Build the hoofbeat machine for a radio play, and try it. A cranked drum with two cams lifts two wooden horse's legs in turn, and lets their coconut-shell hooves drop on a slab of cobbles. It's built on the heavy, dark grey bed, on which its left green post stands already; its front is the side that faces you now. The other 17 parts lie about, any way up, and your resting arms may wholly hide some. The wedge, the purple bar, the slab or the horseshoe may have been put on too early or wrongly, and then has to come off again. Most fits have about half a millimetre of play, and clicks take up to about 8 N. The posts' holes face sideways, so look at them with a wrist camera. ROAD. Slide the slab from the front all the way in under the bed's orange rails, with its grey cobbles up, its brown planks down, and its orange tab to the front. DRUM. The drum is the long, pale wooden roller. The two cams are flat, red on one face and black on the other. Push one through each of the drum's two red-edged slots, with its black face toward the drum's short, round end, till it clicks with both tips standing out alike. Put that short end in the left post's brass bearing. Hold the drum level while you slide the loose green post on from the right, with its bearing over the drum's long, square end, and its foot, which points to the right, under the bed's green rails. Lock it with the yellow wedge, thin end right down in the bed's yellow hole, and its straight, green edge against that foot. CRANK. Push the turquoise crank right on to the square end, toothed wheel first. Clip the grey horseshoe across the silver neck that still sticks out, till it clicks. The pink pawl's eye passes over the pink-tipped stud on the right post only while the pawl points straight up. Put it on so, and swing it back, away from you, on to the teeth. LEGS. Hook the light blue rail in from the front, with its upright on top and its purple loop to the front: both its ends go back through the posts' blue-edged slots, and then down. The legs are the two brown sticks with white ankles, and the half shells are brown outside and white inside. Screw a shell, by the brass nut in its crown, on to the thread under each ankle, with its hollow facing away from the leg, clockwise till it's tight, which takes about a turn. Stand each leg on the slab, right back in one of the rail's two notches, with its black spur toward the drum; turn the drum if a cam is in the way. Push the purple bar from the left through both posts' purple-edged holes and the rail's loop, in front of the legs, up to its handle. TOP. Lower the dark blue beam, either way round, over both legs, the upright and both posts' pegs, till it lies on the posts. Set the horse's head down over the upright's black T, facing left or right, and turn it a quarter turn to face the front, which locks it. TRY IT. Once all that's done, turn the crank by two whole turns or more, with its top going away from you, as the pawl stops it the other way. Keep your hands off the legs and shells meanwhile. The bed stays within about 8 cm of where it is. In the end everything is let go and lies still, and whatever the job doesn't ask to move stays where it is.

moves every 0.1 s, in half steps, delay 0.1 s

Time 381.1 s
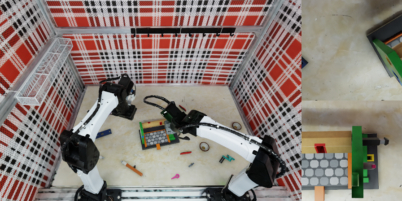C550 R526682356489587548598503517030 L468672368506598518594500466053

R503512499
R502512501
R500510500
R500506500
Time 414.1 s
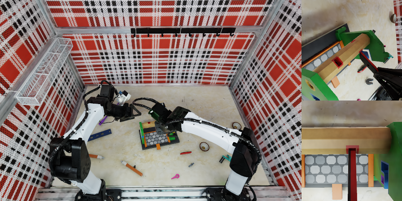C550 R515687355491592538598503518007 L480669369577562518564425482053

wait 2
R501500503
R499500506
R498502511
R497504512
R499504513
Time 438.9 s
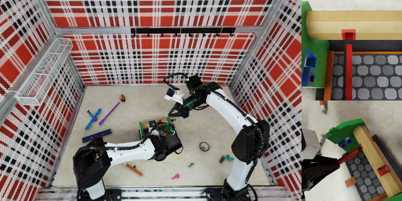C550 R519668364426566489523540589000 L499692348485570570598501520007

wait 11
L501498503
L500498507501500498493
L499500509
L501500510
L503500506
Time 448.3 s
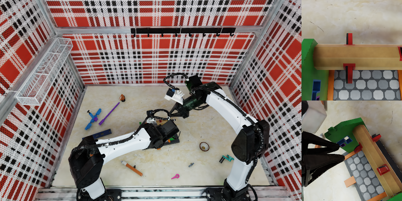C550 R519669364426567489523540589000 L498683355487574566598499520020

hold
hold
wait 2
R530520488502498485540
R563538476504496470540
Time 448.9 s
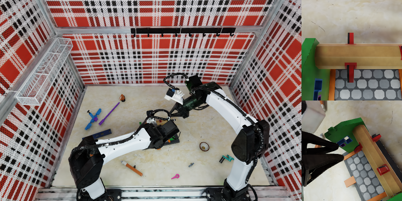C550 R519669364427567489523540589014 L498683355487574566598499520020

R606558458503488448528
R641562446503482435500
R658558435502472429500
R666556426496464428500
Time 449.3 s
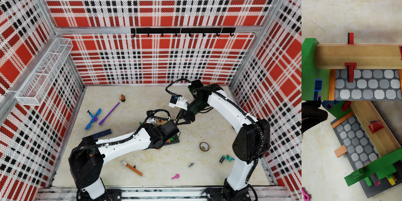C550 R536681359448584485529534590041 L498683355487574566598499520020

R667554424489454431500
R666554426481448433500
R666554426473442440500
R663556426463436444500
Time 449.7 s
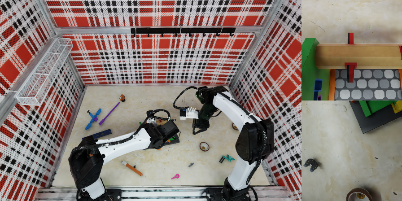C550 R561691351479594474521531593041 L498683355487574566598499520020

R664562425451432448500
R663562426444430453500
R651552428441432463500
R639540433441436470500
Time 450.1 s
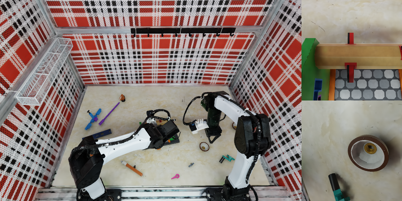C550 R581702344507589455506545589041 L498683355487574566598499520020

R606524442448452481500
R579514451456466488500
R548498466469476493500
R530488473478484494500
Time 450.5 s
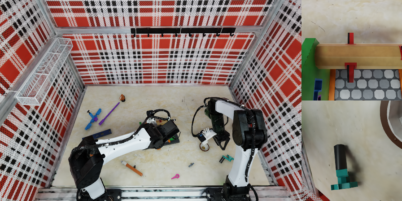C550 R596710337525577440495562578041 L498683355487574566598499520020

R518482478483488497500
R513482478483490497500
R511482477483492497500
R511482477483492497500
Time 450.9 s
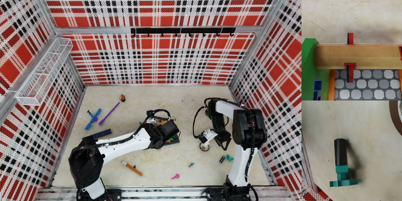C550 R597710337527576441493563578041 L498683355487574566598499520020

R510482476485494498500
R506484478485496498500
R502486480487498499500
R503486483489500498500
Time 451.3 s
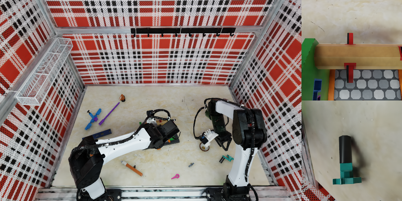C550 R598710336528575440492565576041 L498683355487574566598499520020

R500486484491500499500
R500486484491500499500
R499486486491500499500
R500486484491502499500
R500486484491502499500
R500486484491502499500
R500486484491500499500
R500486484491500499500
R500486484491500499500
R502486485491500499500
R502486485491500499500
R502486485491500499500
R500486484491500499500
R500486484491500499500
R500486484491500499500
R502500480491500499488
R505514475493500500488
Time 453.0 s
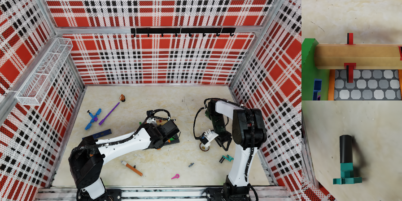C550 R598710336529574439491565575037 L498683355487574566598499520020

R508526470493500500493
R510536478
R510538487
R509540496509498501500
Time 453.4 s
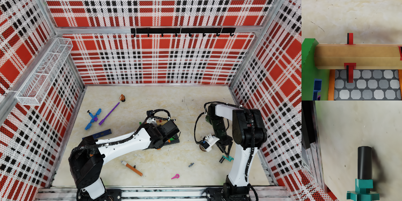C550 R600711327529566431492573568030 L498683355487574566598499520020

R506538513515498502500
R503536530521498503500
R501534538524498502500
R501534538524498502500
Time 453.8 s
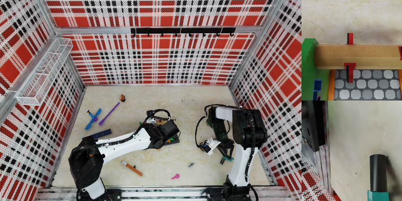C550 R600711324529563428492576564030 L498683355487574566598499520020

R501534538525498501500
R500536539525498501500
R499534537524500502500
R500528532521500500500
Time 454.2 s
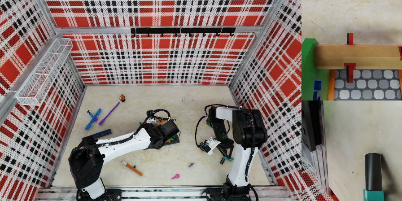C550 R600713325529566431492574567030 L498683355487574566598499520020

R498522527518500501500
R500516521513500501500
R499510513509500501500
R500506507
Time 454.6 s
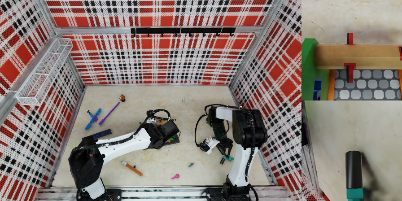C550 R600716328529570435491570571030 L498683355487574566598499520020

hold
hold
hold
hold
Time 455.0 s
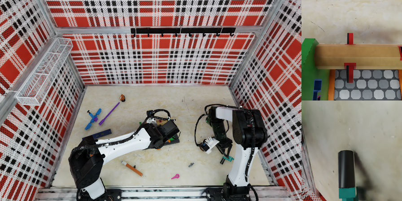C550 R600716329529571436491569572030 L498683355487574566598499520020

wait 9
R500502496
R504506493
R505512491
R506514494
R504516498
R504518500507500500500
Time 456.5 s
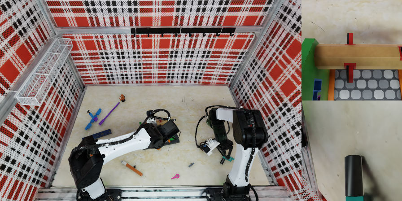C550 R601717326529569434491571570030 L498683355487574566598499520020

R505518499507500500500
R505518499
R503514502
R501512505
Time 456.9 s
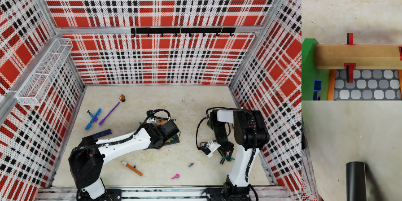C550 R602719324528570434492570571030 L498683355487574566598499520020

R501508510
R501508510
R499506509
R499506509
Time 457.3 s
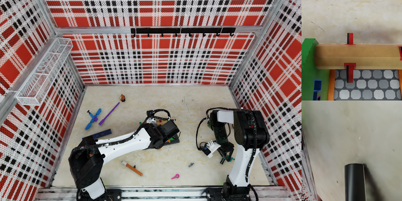C550 R602719324528570435492570571030 L498683355487574566598499520020

R500506507
R501504505
R500502504
hold
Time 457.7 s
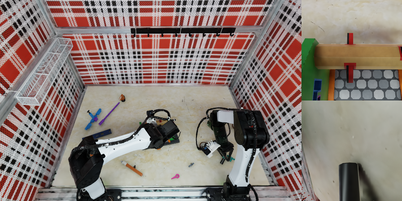C550 R602720325529571436492569572030 L498683355487574566598499520020

hold
hold
R500500500497500501469
R500500500497500501469
R499500502500500500485
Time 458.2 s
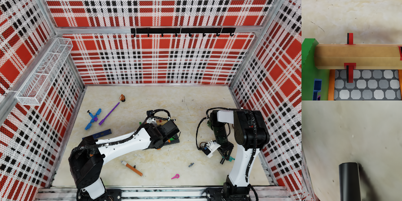C550 R602720325529571436491569572014 L498683355487574566598499520020

R499500502500500500485
R499500502500500500485
hold
hold
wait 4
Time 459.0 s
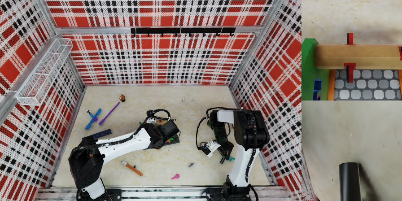C550 R602720326529571436491568573014 L498683355487574566598499520020

R499474495497500501490 L509486496497502485522
R498448492496502500490 L518474492495502469522
R481434496504508505490 L531456486493506452511
R466426499514516508490 L540442479493510440500
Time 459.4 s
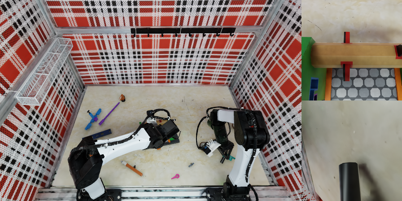C550 R602717326529572436491568573014 L499682355492575566598494519042

R433418507532532521490 L552418470493518422500
R405414516546546532490 L561406466491524409500
R376400530558554548490 L572386461495536397500
R358390537565558559490 L583370458502544390500
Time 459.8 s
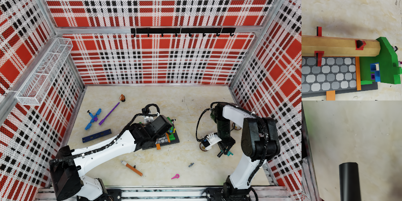C550 R594706330514585450497551586014 L504669351523573564591460513042

R349382544564554572490 L583362453508552391500
R346380549564550581490 L584354452515558395500
R347374556560540591490 L574366457520554410500
R345370567561530598490 L563374463525550422500
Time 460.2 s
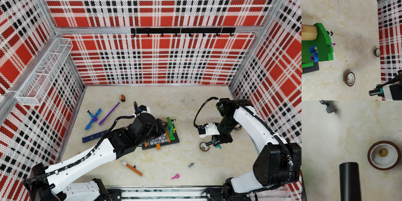C550 R574688336478596483508519598014 L512654345565551557563422497042

R344360573559516602490 L552400475523540441500
R344352576559506604490 L541416485520530454500
R357356567553496600490 L541442494515520467500
R369360558549488594490 L543468502509514480500
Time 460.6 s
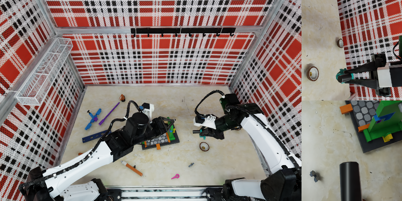C550 R551669345436576512514496599014 L519644343583528549541410484042

R397392542536484572490 L533482503507510488500
R420418530529484554490 L520478498507510488500
R448438521522488538490 L511458493509508484500
R465456512516490528490 L510452492512508484500
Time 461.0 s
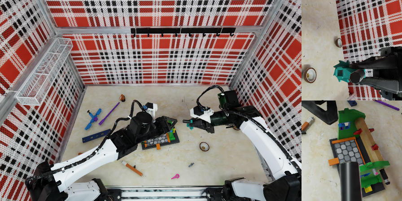C550 R540659350420558516512489599014 L521648345582531548542410485042

R476464509513492521490 L508454491512508484500
R480470507512494519490 L508454491512508484500
R480472507511494516490 L508460491511508485500
R483474506511494516490 L504468493508506491500
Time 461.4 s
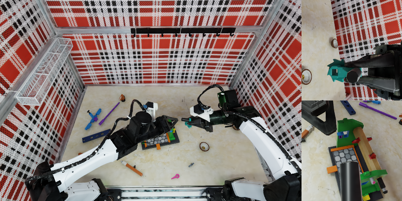C550 R538658350418554516512489599014 L522645344584527548539409483042

R485474505514494513490 L501480494504504493500
R488478505513496510490 L499492497
R493482505510498506490
R495488504507498504490 L499504502
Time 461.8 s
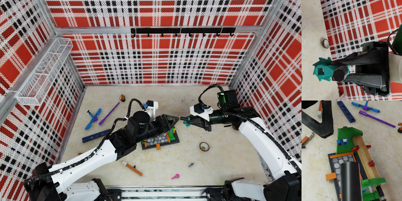C550 R536655351414549516510486598014 L523641343586521546534408479042

R500492504 L499506502
L499506502
L499506502
L499506502
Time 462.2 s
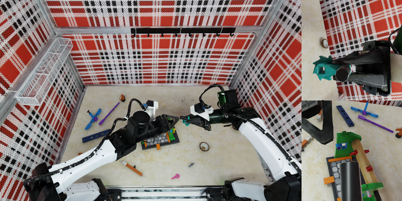C550 R535654351413547516510484598014 L523641343586521546534408479042

L499506502
L500506500
L500506500
L500506500
L499506502
L499506502
L499506502
L500506500
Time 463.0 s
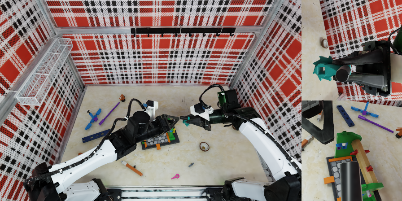C550 R535654351413547516510484598014 L523641343586521546534408479042

L500504500
hold
hold
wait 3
L516504512499496497512
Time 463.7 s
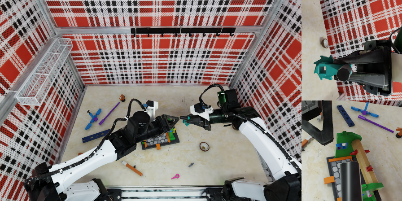C550 R535654351413548516510485598014 L523641343586522546534408479042

L533506524500494493512
L545508533501492491507
L551498532502494489500
L546482529504496489500
